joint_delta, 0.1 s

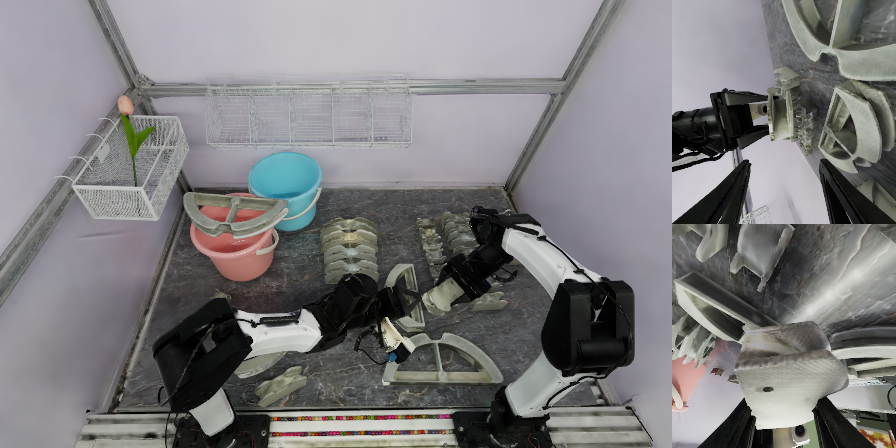R joints 2 97 74 -74 -28 52, 273 -214 117, -11 47 -88, -80 -57 -20, 50. L joints -58 95 48 25 9 110, 236 -110 143, 36 -85 -38, 10 44 -89, 66. Camera -122 62 864, 64 -1 -77, -1 -100 0

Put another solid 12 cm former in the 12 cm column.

R518484486515468523459 L500500500500500500501
